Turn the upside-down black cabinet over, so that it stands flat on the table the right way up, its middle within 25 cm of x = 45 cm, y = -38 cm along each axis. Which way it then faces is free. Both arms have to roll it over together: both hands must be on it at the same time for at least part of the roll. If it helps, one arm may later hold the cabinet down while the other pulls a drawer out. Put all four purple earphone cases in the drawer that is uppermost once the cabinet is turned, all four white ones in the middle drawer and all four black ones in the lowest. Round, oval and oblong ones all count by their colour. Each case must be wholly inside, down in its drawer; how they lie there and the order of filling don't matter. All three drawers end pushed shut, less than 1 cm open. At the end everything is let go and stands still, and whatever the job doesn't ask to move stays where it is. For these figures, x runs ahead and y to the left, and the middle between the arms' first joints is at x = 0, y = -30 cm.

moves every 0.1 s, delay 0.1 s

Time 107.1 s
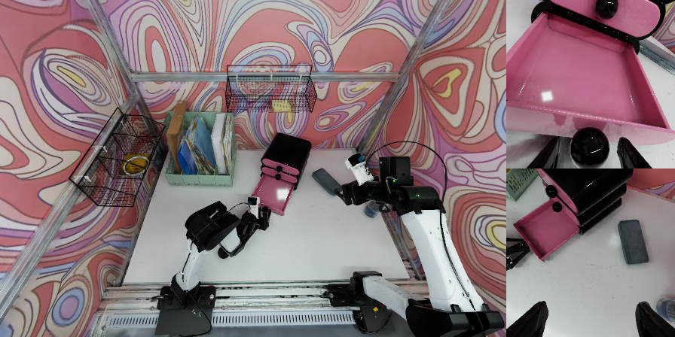C550 R582650355472573562592501540072 L516715368551532580585464461047

L487488478498497502500
L488485476497496503500
L486481473495491505500
L483483471491487508500
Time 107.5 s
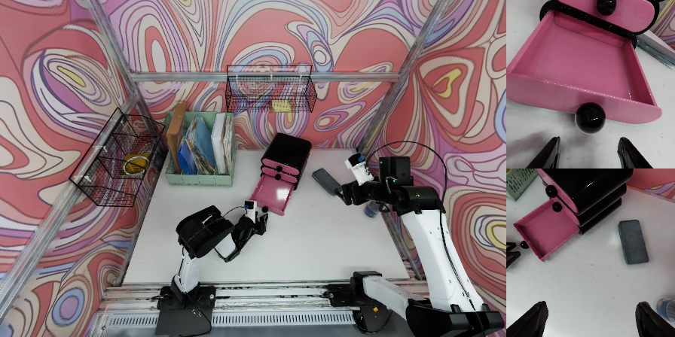C550 R582650355472573562592501540072 L512712361549535580586465463048

L475491467488483512507
L467500465485481515507
L466512472486483515500
L461515471485482517508
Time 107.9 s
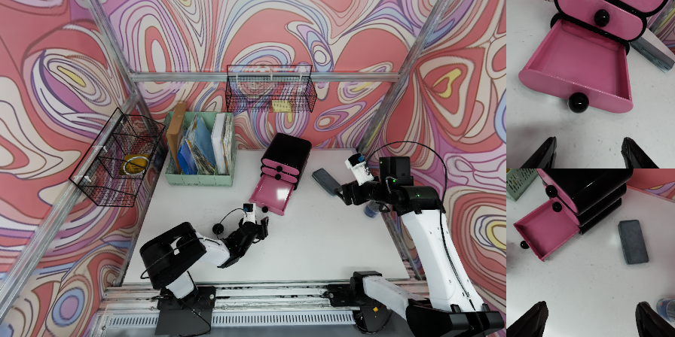C550 R582650355472573562592501540072 L510703352540542582590465474054

L458511469485481517508
L467504475489485513500
L466498477491485512509
L462501475491484513509
